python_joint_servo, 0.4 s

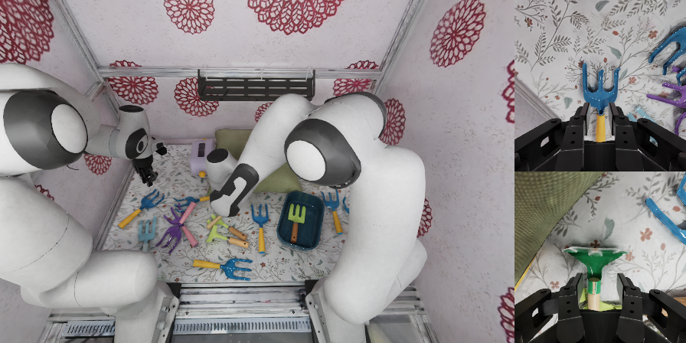R joints 32 23 14 -135 -14 156 54, 342 72 42, 0 0 -100, -67 -75 0, 40. L joints 0 3 8 -143 16 139 -14, 426 401 129, -14 17 -97, -58 -81 -5, 23. Camera -129 -35 868, 63 -2 -78, -2 -100 1
right.servo_j([0.553, 0.404, 0.250, -2.348, -0.246, 2.726, 0.951])
right.gripper.move(0.040)
left.servo_j([0.005, 0.057, 0.146, -2.501, 0.276, 2.422, -0.236])
left.gripper.move(0.023)

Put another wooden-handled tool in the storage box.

right.servo_j([0.585, 0.468, 0.224, -2.303, -0.269, 2.746, 0.988])
left.gripper.move(0.022)
